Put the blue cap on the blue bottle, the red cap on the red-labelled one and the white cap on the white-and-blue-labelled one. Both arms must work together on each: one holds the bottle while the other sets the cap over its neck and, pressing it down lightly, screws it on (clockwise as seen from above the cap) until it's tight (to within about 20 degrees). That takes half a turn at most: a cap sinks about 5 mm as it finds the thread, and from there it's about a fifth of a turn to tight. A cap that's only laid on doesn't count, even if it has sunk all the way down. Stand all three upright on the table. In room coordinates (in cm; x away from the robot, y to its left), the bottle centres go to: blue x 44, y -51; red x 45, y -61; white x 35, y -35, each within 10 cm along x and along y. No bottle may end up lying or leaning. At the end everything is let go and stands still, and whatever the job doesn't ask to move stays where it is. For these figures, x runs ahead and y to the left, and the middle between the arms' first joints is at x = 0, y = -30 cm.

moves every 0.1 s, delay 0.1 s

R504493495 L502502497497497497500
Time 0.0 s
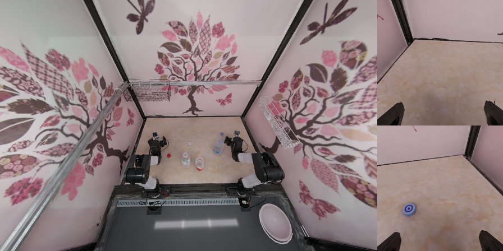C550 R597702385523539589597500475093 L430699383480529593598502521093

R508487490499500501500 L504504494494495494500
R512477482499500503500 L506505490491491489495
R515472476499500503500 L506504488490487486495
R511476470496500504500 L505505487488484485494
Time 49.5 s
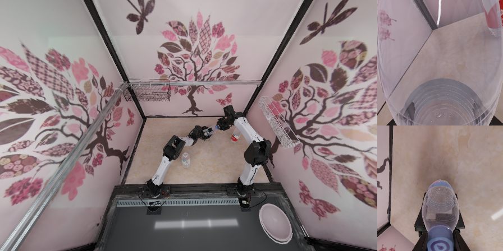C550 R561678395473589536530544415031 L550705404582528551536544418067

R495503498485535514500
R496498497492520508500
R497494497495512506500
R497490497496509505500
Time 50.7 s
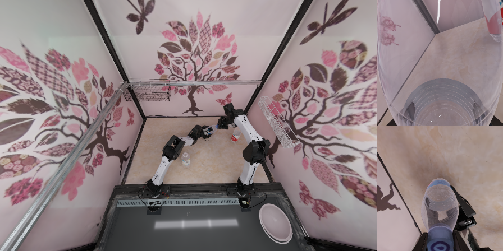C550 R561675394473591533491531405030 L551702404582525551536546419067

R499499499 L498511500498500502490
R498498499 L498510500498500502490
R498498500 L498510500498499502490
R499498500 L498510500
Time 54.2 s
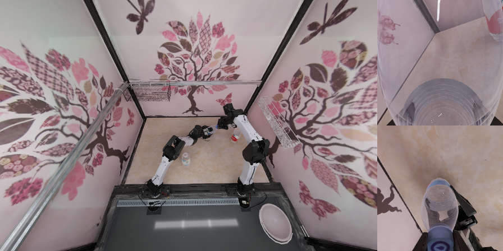C550 R561675394473591532488530405033 L550703404582527551536546419067

R501497500500500500511 L500501499
R507502502500502498500 L503480501502501495490
R512499500499503497500 L503482500501501495490
R516493496498503496500 L503482500502501496490
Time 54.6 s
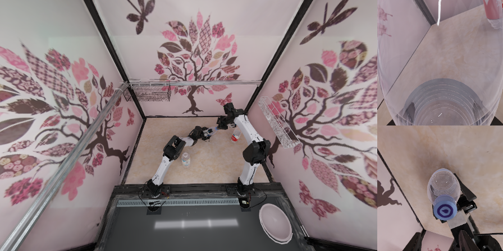C550 R558672393469589533490531406046 L550708404580531551535546418067

R520483492498503496500 L498474502498504495490
R524476488498502496500 L493467504494507494490
R525478486497503496500 L492461500489511491490
R527484486495503495500 L489456499486512488490
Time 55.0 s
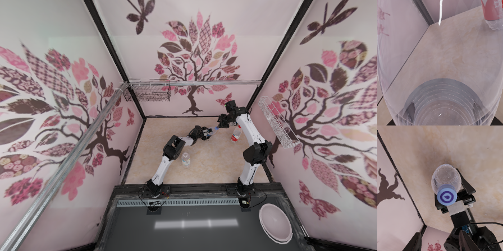C550 R559664392468588536491534407046 L549708404582533547533542415067

R523496489499488489500 L492456494485512484490
R519506493504472483500 L497456490486512480490
R516515496508459477500 L503459486487511478490
R515515498511452475500 L506463483488510476490
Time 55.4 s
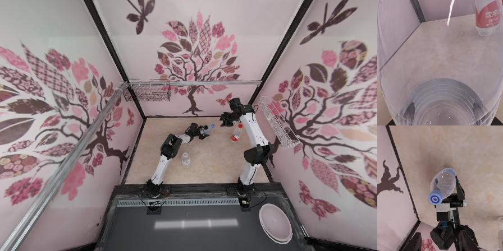C550 R562658389468588536508540409046 L544708403587535535530519406067

R515514500513449474500 L510472482492507477490
R514513501514447473500 L513479482496504477490
R509515496512460478500 L515486486500502480490
R504517490510473482500 L516492488503501483490
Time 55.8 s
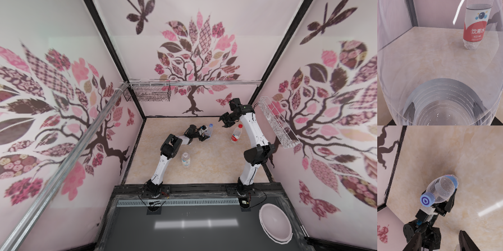C550 R562658388468588534557547433046 L545708398593526528529499404067

R497520481511483486506 L514495491504501488490
R490518479515488487506 L510500494504501491490
R488517480518490488506 L505504497503501494490
R489517486521493489500 L503507499502500496490
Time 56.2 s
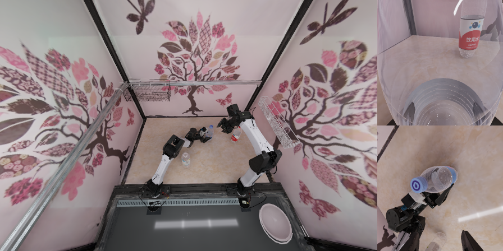C550 R557663377468588535576546453052 L548709395595516528528498404067

R490518490522495490505 L502505498501500498514
R490519490522495490500 L502504498500500499509
R489518491522496491506 L501503498500501499524
R488516491523496491500 L502494500502501497516
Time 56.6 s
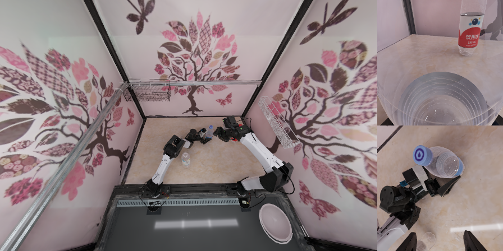C550 R550669365467582546583548473058 L548712395595516527528496404080

R488516491523497492506 L501485501504500496510
R489516490523497492500 L500483501505500496500
R489516490524498493505 L493481499505500496500
R489515490524499493500 L486477499506500495500
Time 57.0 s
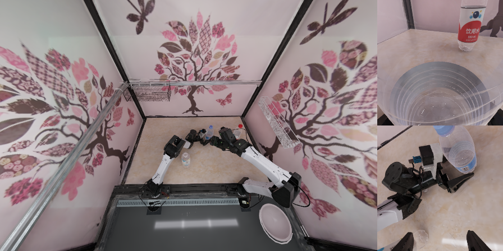C550 R543674354463574557587548494065 L547715394594518527529494404092

R489514489524499494505 L481469497506501496500
R489513489524499494500 L478456499509501496500
R489512489524500495505 L471450499508501498500
R489512489524500495500 L467446497508502500500
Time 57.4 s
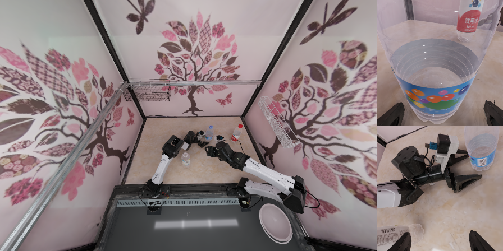C550 R536680344457563565588544515070 L541718391593523527530490405092

R490511488525500496506 L468448495507501501500
R490511487525501497500 L469453495505500502500
R490509486525501497505 L474463495499496502500
R489507487524501498500 L478473496494493503500
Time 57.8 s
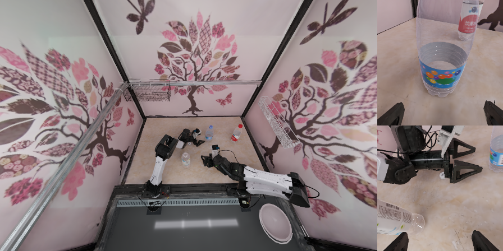C550 R529687333450551570586536536077 L530710389591529529533489406092

R489507487524502498505 L481478499491489503496
R488509487523502498500 L481480503489486503500
R487509487523502498506 L482480507488483503495
R487506488522502499500 L483479510487482503500
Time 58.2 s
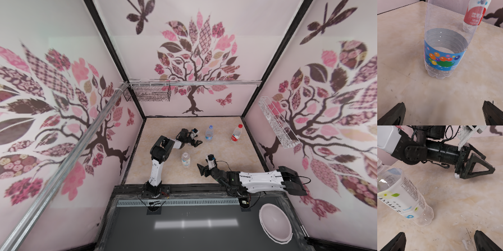C550 R522692323442539572582525552083 L523711386586541532543478413089

R486503491521502500505 L485479513487481504500
R484501494520503500500 L487480513487480504500
R482501499519503500505 L489477516488480504495
R480502501518502500500 L492473518489480503495
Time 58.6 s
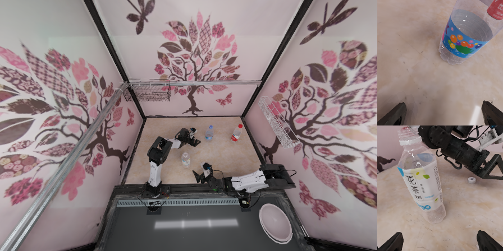C550 R514696315437528572577511563089 L518714386575556536560466428086

R482500504516502500500 L494471518490480503495
R483498505514503501500 L495471516490480503500
R490493507509504503500 L495473515490480503500
R497493508506506504500 L495473515489480503500
